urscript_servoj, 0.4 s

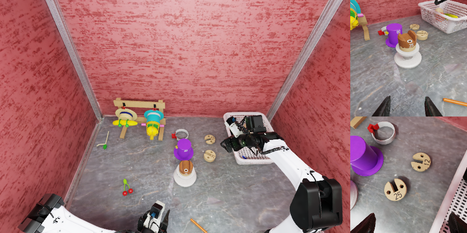R joints 7 94 77 -36 -17 -19, 423 -201 182, 53 35 -77, 54 -84 -1, 80. L joints -107 53 31 -48 -68 -69, 103 109 172, 85 -39 -35, -42 -91 -1, 36. Camera -97 72 888, 69 0 -72, 1 -100 2
servoj([0.1236, 1.6468, 1.3403, -0.6217, -0.2966, -0.3373]) # right
rq_move(30) # right
servoj([-1.8703, 0.9316, 0.5364, -0.8336, -1.1907, -1.2011]) # left
rq_move(154) # left

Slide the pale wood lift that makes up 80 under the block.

servoj([0.2658, 1.5612, 1.1333, -0.1330, -0.2670, -0.1431]) # right
rq_move(27) # right
rq_move(155) # left
